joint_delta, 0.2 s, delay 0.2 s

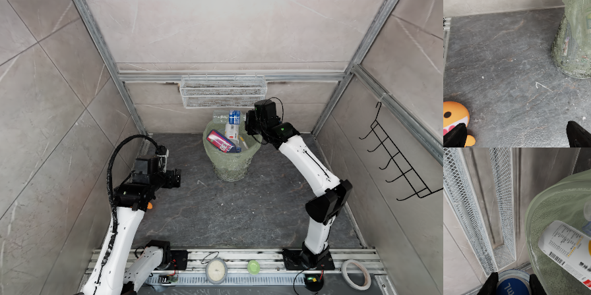R joints 30 109 119 -35 12 104, 497 -59 371, 86 26 -43, -45 1 -89, 29. L joints -6 54 65 -54 0 1, 270 277 278, 72 -7 -69, -11 -99 -1, 91. Camera -114 57 902, 64 0 -77, 0 -100 0

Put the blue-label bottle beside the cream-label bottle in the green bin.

R503601604427500486478 L500500500500500500501
